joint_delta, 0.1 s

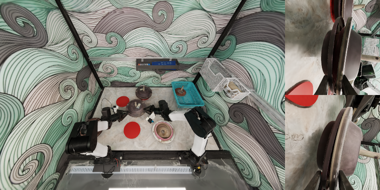R joints 31 112 52 33 -37 -107, 353 31 97, 29 88 -37, 11 35 93, 26. L joints 7 90 24 30 55 -60, 326 200 97, 55 -77 -33, 21 -25 94, 24. Camera -55 60 795, 65 0 -76, 0 -100 0

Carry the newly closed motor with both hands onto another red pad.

R517489604362513512474 L529447581328536527476
